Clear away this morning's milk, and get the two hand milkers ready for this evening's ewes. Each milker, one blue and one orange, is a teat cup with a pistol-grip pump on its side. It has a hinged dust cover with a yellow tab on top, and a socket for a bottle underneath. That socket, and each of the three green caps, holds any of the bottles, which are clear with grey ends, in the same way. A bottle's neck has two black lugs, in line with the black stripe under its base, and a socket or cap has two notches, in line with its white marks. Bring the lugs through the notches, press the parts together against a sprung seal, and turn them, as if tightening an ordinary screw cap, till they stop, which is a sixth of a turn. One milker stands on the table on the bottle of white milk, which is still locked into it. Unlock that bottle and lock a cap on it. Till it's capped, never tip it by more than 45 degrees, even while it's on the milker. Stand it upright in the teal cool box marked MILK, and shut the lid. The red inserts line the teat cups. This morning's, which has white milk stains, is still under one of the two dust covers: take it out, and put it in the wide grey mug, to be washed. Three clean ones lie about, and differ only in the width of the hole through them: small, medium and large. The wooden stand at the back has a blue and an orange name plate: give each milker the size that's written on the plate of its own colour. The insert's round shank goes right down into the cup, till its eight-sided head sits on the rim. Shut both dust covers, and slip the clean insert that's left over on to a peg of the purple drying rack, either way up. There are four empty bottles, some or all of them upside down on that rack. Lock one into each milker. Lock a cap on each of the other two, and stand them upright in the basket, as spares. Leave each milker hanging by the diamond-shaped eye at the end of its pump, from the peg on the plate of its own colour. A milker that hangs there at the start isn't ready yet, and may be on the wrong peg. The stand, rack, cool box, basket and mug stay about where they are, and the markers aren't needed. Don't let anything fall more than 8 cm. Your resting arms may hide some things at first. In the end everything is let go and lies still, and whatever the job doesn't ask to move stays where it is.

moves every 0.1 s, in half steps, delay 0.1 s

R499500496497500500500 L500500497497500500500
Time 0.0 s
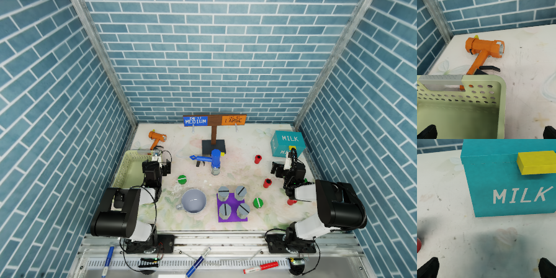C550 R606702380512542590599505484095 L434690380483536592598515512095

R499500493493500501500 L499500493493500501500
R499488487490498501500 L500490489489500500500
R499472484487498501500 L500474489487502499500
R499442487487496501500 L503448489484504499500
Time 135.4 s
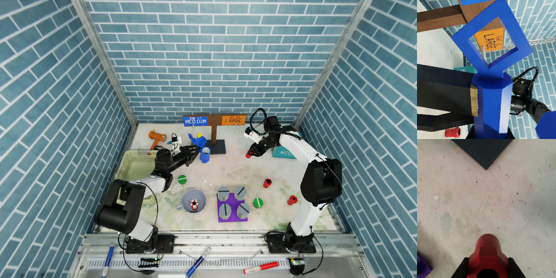C550 R558683384454585527571517568036 L496664379578499563508401489023

R428412479514508537490 L541584518486480525490
R431416479514508537490 L541578521489482525490
R432416477516504535490 L550560530497484525490
R436416479516502533490 L557540540506486525490
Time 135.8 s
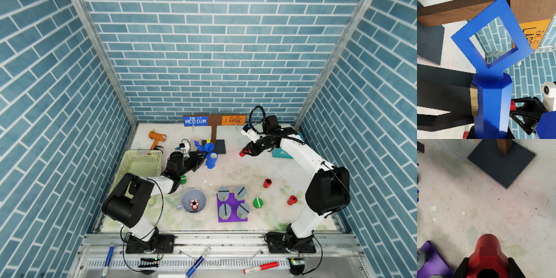C550 R549673380445577532571524566036 L503678379573516567520402501023

R442424482516500530490 L557526540508488523490
R450438487516500524490 L555512535510492518490
R463452492514500520490 L548502528510494516490
R470460496514498517490 L545496523511496511490
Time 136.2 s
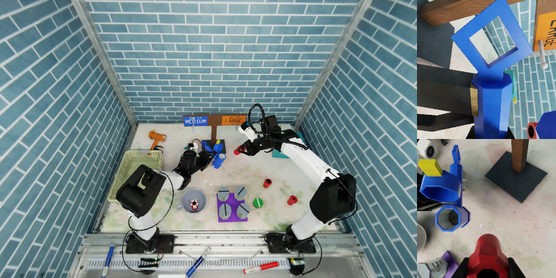C550 R541666377438570535569528567036 L512684384568523570531405502023

R476464499514498514490 L541494518510498510490
R479464499514498514490 L530494513508498508490
R479472499513498513490 L525492508508500506490
R480478500513496510490 L524488507508502503490
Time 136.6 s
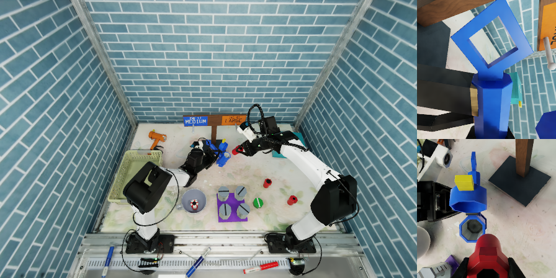C550 R539665376437568536569529566036 L517685387566525571535406501023

R480484500513496510490 L525486506507502501490
R482484501513496510490 L524484504508504500490
R483486500510496510490 L520484503508504500490
R483484500510496510490 L514486500507502501490
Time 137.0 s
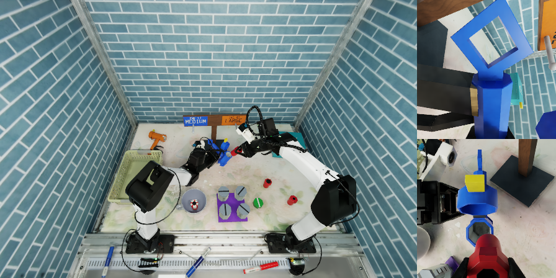C550 R538667376436568536569529567036 L520685388566525571536407500023

R483484500510496510490 L513486499506502500490
R484484499508496508490 L513484499507502499490
R484480499510496507490 L513482499507502499490
R486476500511498508490 L511484500507502499490
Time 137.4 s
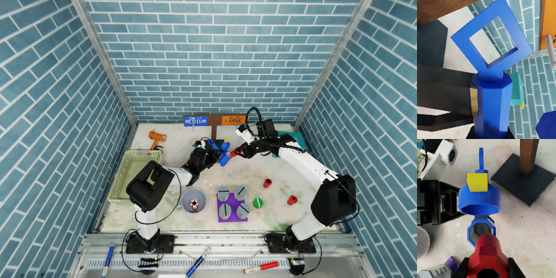C550 R538668375436568536568529567036 L520685388566525571536407500023

R487476501511498508490 L507486501507502499490
R489478503511498508490 L503490503
R490474504511498508490 L500492503
R492476503510498507490 L500492503
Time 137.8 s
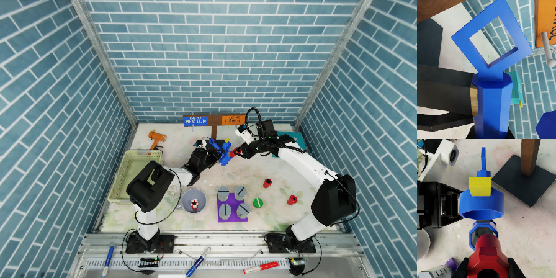C550 R537668375435567536568529567036 L521684388566524571536407497023

R493480501507498507490 L501494501
R494488500
R496498499
R499502499
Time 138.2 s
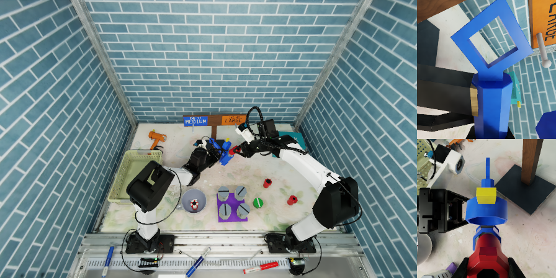C550 R536665376433563539567528569036 L521683388567522571536407496023

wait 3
R499506499
R497510497
R496514499500502497490
R496516499
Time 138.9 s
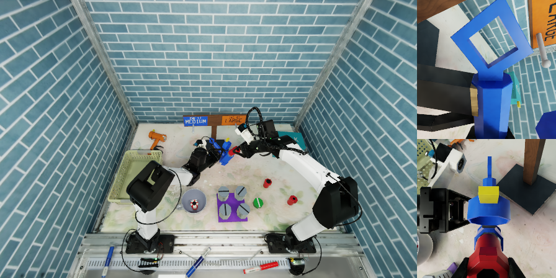C550 R535666375433563538566529569036 L521683388567522571536407496023

R497512503
R500512503
R501510501
R501508501
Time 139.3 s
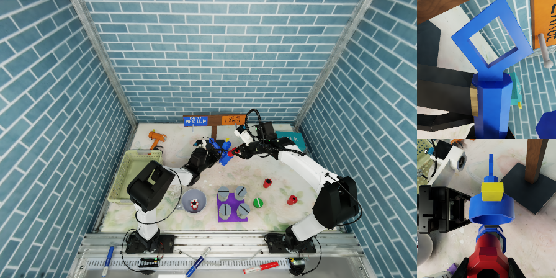C550 R535667375432563538566529569036 L521684388566523571536407496023

R501506501
R501506501
R501508501
R501506501
R501506501
